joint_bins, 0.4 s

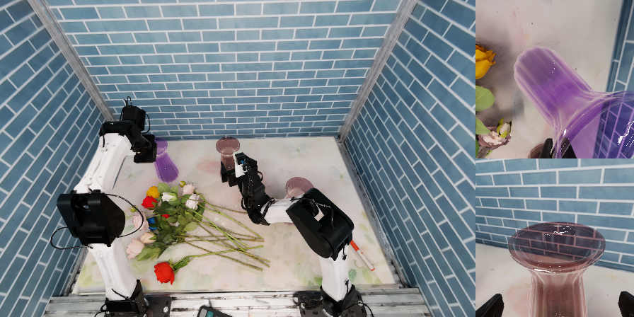R joints 39 116 57 58 19 0, 463 -10 185, 94 33 -2, 33 -94 -1, 93. L joints 0 118 120 -68 0 -90, 487 306 207, 40 0 -92, 92 -1 40, 7. Camera -60 -25 846, 63 0 -78, -2 -100 -2

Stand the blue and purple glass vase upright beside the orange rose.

126 143 138 139 125 125 254 128 129 130 127 127 127 100
